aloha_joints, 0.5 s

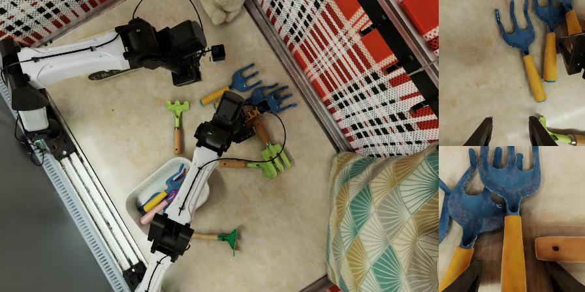R joints 35 155 140 -44 19 35, 551 8 16, 57 1 -82, -8 -99 -6, 65. L joints -13 120 108 -55 4 8, 485 182 126, 36 -15 -92, -37 -93 0, 37. Camera 401 -72 892, 3 5 -100, 85 -52 0
[-0.227, 2.097, 1.878, -0.958, 0.066, 0.144, 0.42, 0.603, 2.710, 2.445, -0.776, 0.324, 0.609, 0.75]

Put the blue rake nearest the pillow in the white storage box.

[-0.227, 2.100, 1.878, -0.958, 0.066, 0.144, 0.44, 0.602, 2.714, 2.456, -0.787, 0.319, 0.611, 0.30]
